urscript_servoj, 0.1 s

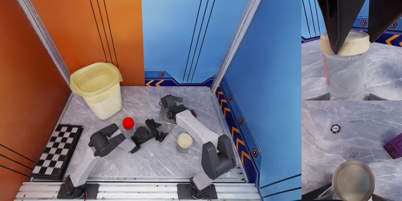R joints 25 92 72 -40 18 32, 350 -178 114, 57 -7 -82, -20 -98 -5, 74. L joints -51 136 63 70 6 0, 351 -153 8, 55 -84 -7, -84 -55 0, 74. Camera -126 -67 881, 64 0 -77, 0 -100 0
servoj([0.4317, 1.6024, 1.2610, -0.6921, 0.3106, 0.5586]) # right
rq_move(0) # right
servoj([-0.8836, 2.3813, 1.0970, 1.2137, 0.1050, 0.0032]) # left
rq_move(0) # left

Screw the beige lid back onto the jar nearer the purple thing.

servoj([0.4344, 1.6008, 1.2684, -0.7590, 0.3138, 0.5464]) # right
servoj([-0.8833, 2.3447, 1.0973, 1.2506, 0.1051, 0.0015]) # left
